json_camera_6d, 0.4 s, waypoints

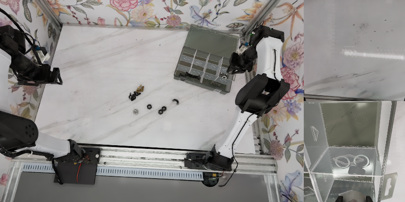R 401 -152 799, -14 33 93, 93 38 0, 23. L -426 -75 648, 0 32 95, 100 -4 2, 95. Camera 792, 0 -31 -95
{"right": {"position": [0.401, -0.152, 0.799], "rotation": [0.353, -0.866, 0.355, 0.926, 0.378, 0.002], "gripper": 0.023}, "left": {"position": [-0.426, -0.075, 0.648], "rotation": [-0.048, -0.946, 0.320, 0.999, -0.045, 0.017], "gripper": 0.095}}

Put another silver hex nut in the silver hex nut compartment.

{"right": {"position": [0.385, -0.141, 0.835], "rotation": [0.326, -0.876, 0.355, 0.930, 0.365, 0.049], "gripper": 0.000}, "left": {"position": [-0.426, -0.075, 0.648], "rotation": [-0.048, -0.946, 0.321, 0.999, -0.045, 0.016], "gripper": 0.095}}
